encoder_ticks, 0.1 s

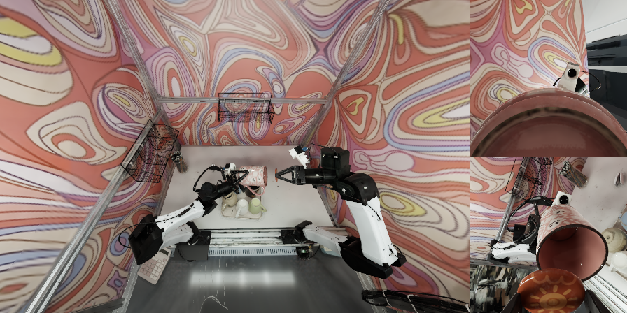R joints 23 61 97 -69 -47 33, 152 -113 450, 24 89 -38, 39 -44 -81, 53. L joints -47 63 31 56 24 -101, 189 2 378, 27 -89 37, -9 36 93, 87. Camera -121 71 903, 63 -1 -77, -1 -100 1
2305,2743,3150,1257,1514,2429,53,1513,2759,2401,2683,2322,904,87

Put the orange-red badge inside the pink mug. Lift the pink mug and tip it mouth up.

2301,2743,3148,1259,1515,2429,11,1514,2759,2401,2734,2317,904,45
